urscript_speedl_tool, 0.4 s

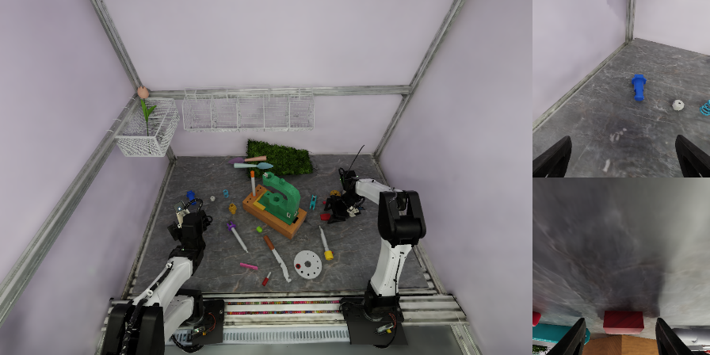R 277 870 484, -39 92 -1, 6 1 -100, 60. L -312 759 413, -46 42 78, 86 -1 51, 91. Camera 888, 0 78 63, 100 0 0

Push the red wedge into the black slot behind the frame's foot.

speedl(in_tool([-0.002, -0.003, 0.000, 0.01, -0.02, 0.00]), a=5) # right
rq_move(98) # right
speedl(in_tool([0.000, 0.000, 0.000, 0.00, 0.00, 0.00]), a=5) # left
rq_move(0) # left
